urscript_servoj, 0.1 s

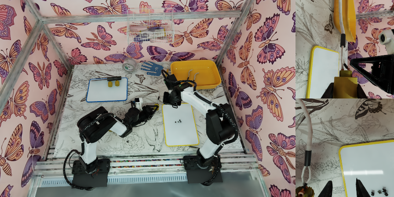R joints 25 96 70 -46 0 35, 334 -144 105, 27 14 -95, -14 -97 -18, 33. L joints -49 113 37 65 7 -82, 300 -66 98, 56 -81 -19, 1 -22 98, 31. Camera -150 -9 974, 51 -1 -86, -4 -100 -1
servoj([0.4344, 1.6739, 1.2239, -0.7989, -0.0032, 0.6061]) # right
rq_move(165) # right
servoj([-0.8613, 1.9743, 0.6425, 1.1402, 0.1176, -1.4257]) # left
rq_move(171) # left

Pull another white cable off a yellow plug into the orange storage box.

servoj([0.4675, 1.8026, 1.3904, -0.8476, 0.0425, 0.6881]) # right
rq_move(162) # right
rq_move(255) # left
